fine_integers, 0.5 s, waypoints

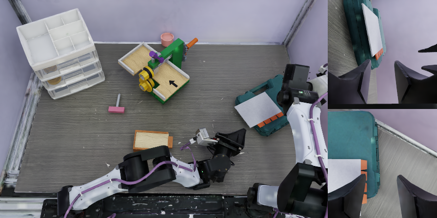R 289 -454 189, 33 -69 -65, -89 -46 4, 47. L 249 -273 88, 93 -37 0, -8 -20 98, 36. Camera -153 4 980, 49 -1 -87, -1 -100 0
28921,-45398,18910,21474,-12705,9529,4734,24894,-27258,8754,14892,7852,10911,3593

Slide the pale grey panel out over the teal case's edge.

28920,-45393,18910,21468,-12714,9558,4756,30366,-29686,5953,13598,9126,9084,3600
